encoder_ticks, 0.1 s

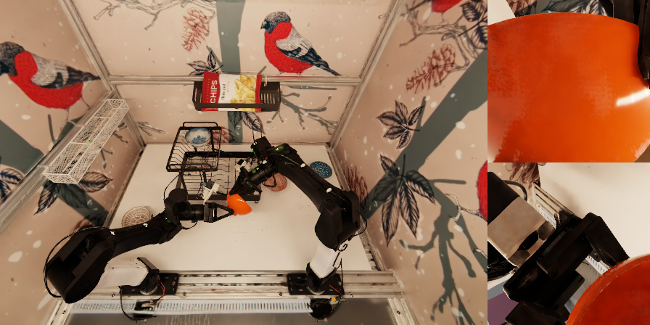R joints 30 101 95 -69 -56 31, 242 0 252, -30 79 -54, -1 -57 -82, 5. L joints -33 73 23 42 54 -57, 195 13 195, 6 -99 -10, -44 -11 89, 74. Camera -139 -32 861, 65 -1 -76, 0 -100 1
2392,3192,3129,1268,1413,2395,5,1672,2880,2309,2531,2658,1400,74

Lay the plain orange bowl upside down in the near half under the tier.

2392,3192,3129,1268,1414,2395,0,1672,2886,2309,2548,2653,1388,74
